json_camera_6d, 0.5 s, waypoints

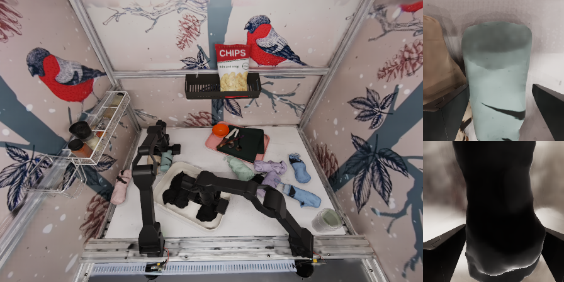R -12 317 832, 7 67 74, 90 27 -33, 72. L -269 87 1035, 1 55 83, 100 0 -1, 67. Camera 875, -1 -65 -76
{"right": {"position": [-0.012, 0.317, 0.832], "rotation": [0.420, -0.690, 0.590, 0.905, 0.266, -0.333], "gripper": 0.072}, "left": {"position": [-0.269, 0.087, 1.035], "rotation": [0.000, -0.833, 0.553, 1.000, -0.004, -0.006], "gripper": 0.067}}

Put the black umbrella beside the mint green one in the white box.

{"right": {"position": [0.017, 0.257, 0.777], "rotation": [0.463, -0.672, 0.578, 0.886, 0.344, -0.309], "gripper": 0.073}, "left": {"position": [-0.329, 0.109, 0.938], "rotation": [0.442, -0.703, 0.557, 0.870, 0.488, -0.074], "gripper": 0.068}}
